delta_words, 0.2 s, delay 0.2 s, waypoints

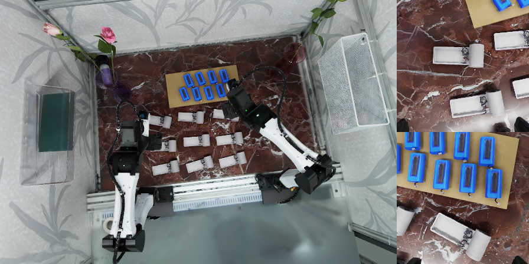R 147 917 274, -17 86 48, 94 -2 35, 78. L -206 888 137, 6 88 48, 99 0 -13, 92. Camera 1103, 0 99 16, 100 0 0

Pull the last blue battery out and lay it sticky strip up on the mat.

R right 67 up 30 near 31 ccw 2 tipleft 1 open 6 L down 1 tipaway 0 open 1
